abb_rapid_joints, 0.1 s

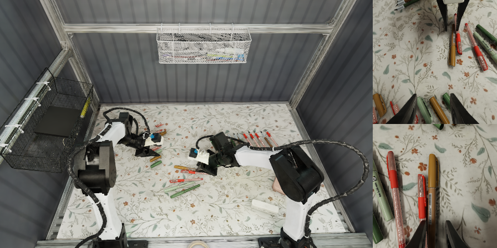R joints 33 111 63 -11 -26 -38, 322 0 24, 13 63 -76, 98 -19 1, 27. L joints 1 113 82 -55 49 99, 378 184 93, 5 -75 -66, -98 9 -17, 46. Camera -134 61 877, 64 -1 -77, -2 -100 -1
T_ROB_R: MoveAbsJ [32.6,111.0,62.5,-10.8,-26.5,-38.2], vmax, fine, tool0;
T_ROB_R: g_MoveTo 26.9;
T_ROB_L: MoveAbsJ [0.9,113.4,81.7,-54.9,49.1,98.7], vmax, fine, tool0;
T_ROB_L: g_MoveTo 46.0;

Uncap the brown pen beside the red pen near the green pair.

T_ROB_R: MoveAbsJ [32.7,112.3,63.4,-11.1,-26.2,-38.4], vmax, fine, tool0;
T_ROB_R: g_MoveTo 26.8;
T_ROB_L: g_MoveTo 45.7;
